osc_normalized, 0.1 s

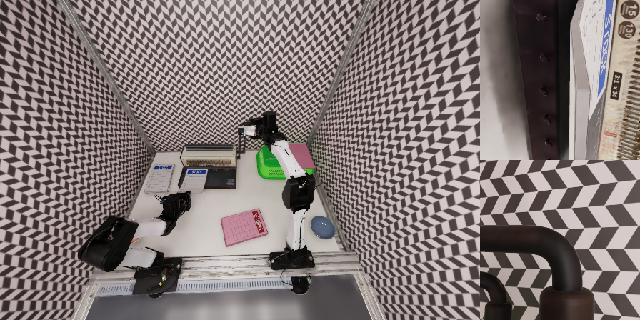R 592 -152 341, 85 42 -32, 36 -1 93, 55. L 339 207 78, 89 -18 -41, 42 -2 91, 2. Camera -126 -61 883, 65 -3 -76, -5 -100 0

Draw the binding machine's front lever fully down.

[0.040, -0.003, -0.014, 0.000, 0.000, 0.000, -0.23, 0.032, 0.018, -0.012, 0.003, 0.001, 0.007, 1.00]
